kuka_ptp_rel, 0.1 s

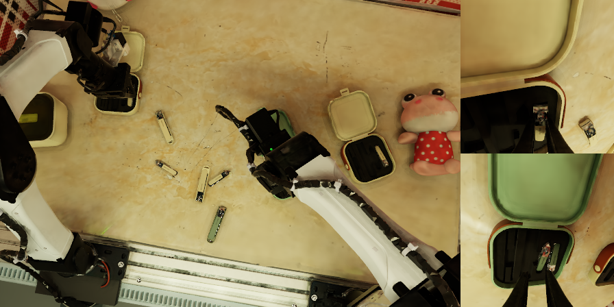R joints 43 105 72 -58 14 1, 265 -114 62, 14 -19 -97, 63 -74 23, 17. L joints 3 122 87 -56 16 -1, 393 288 24, 0 -27 -96, 8 -96 27, 11. Camera 153 -4 750, 18 3 -98, 16 -99 0

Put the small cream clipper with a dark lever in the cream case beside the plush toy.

R: PTP_REL {A1 1.55, A2 1.16, A3 1.65, A4 0.50, A5 -2.19, A6 -10.30}
R: GRIP(28.0)
L: PTP_REL {A1 0.14, A2 0.07, A3 0.11, A4 -0.08, A5 0.00, A6 0.14}
L: GRIP(0.1)
